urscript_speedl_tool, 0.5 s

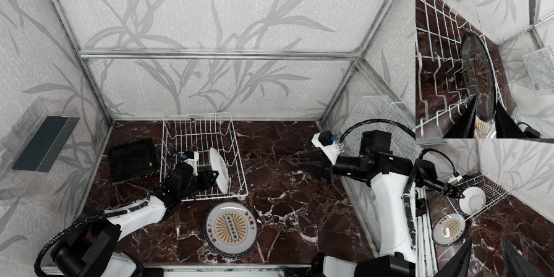R 313 586 402, -72 49 49, 57 1 82, 47. L 27 730 434, 69 39 61, 61 -77 -20, 27. Camera 882, 1 77 64, 100 -1 0

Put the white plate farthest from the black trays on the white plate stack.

speedl(in_tool([0.002, -0.001, 0.000, 0.00, 0.01, 0.00]), a=5) # right
rq_move(127) # right
speedl(in_tool([0.001, 0.001, 0.005, 0.00, 0.00, 0.01]), a=5) # left
rq_move(255) # left
